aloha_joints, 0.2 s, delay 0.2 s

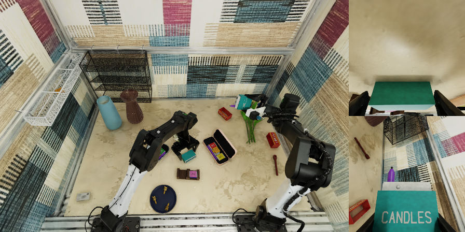R joints -18 103 72 14 -68 -88, 480 -296 250, 62 77 -12, 33 -12 94, 70. L joints -38 141 122 -77 18 -68, 323 -14 23, -29 -18 -94, 52 -86 0, 87. Camera -108 54 875, 63 0 -77, -1 -100 -1
[-0.662, 2.462, 2.124, -1.346, 0.318, -1.182, 0.94, -0.313, 1.803, 1.253, 0.252, -1.193, -1.532, 0.76]

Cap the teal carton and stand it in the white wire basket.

[-0.673, 2.470, 2.119, -1.333, 0.311, -1.186, 0.95, -0.313, 1.803, 1.253, 0.252, -1.193, -1.531, 0.69]
